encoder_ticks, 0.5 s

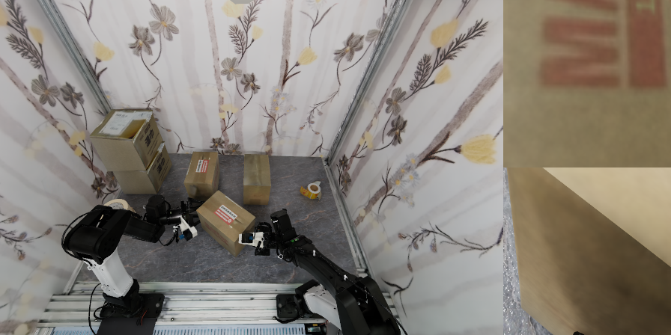R joints 25 64 25 -9 -41 -56, 198 -91 103, 19 81 -56, 96 -2 30, 0. L joints -10 105 30 59 60 98, 323 93 111, 29 -95 -14, -13 11 -99, 89. Camera -111 -86 883, 67 -2 -75, 0 -100 3
2328,2773,2336,1950,1585,1406,0,1936,3237,2386,2718,2727,3167,89

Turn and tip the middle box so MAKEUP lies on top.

2320,2726,2420,1907,1562,1435,0,1906,3119,2416,2530,2787,3154,90
